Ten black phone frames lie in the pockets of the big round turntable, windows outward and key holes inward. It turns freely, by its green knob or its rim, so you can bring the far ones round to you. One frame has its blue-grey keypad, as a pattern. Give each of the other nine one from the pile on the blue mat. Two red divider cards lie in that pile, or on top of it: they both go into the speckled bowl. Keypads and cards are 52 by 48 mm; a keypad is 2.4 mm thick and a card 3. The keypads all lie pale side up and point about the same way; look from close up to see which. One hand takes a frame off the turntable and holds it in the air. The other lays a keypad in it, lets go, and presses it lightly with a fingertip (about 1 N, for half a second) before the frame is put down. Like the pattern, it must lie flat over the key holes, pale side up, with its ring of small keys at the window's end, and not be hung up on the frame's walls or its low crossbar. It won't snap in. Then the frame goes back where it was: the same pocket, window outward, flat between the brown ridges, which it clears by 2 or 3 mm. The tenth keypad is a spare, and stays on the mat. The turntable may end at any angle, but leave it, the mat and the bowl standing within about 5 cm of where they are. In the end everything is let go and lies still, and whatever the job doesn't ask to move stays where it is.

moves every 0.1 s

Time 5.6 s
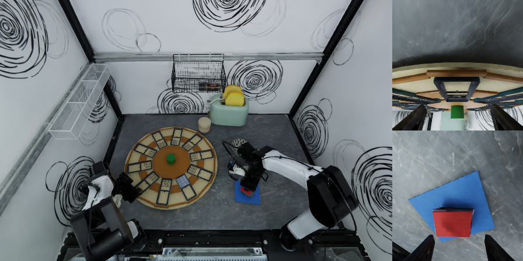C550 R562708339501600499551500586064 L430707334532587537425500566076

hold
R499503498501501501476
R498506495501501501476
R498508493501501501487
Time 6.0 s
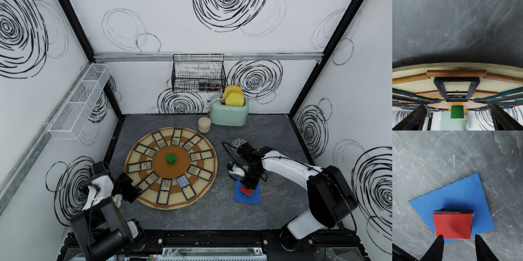C550 R562709339501600500550500586040 L430707334532587537425500566076

R499509491
R500508494
R500508497
R501507499
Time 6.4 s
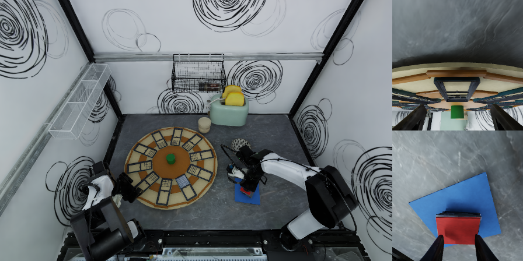C550 R561711337501600499550500586040 L430707334532587537425500566076

R501507499
R501506498
R501507497
R502506497
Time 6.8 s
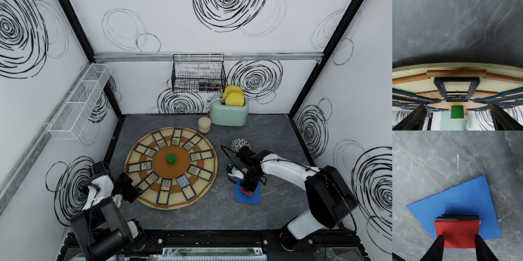C550 R561712338500600501550499586040 L430707334532587537425500566076

R502505496
R502505496
R502505496
R502505496
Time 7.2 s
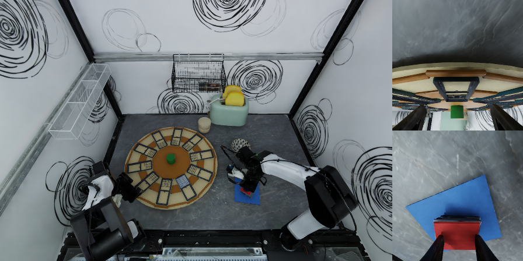C550 R561713337500600501551499586040 L430707334532587537425499566076

R502503496
R501502498
R501501498
hold
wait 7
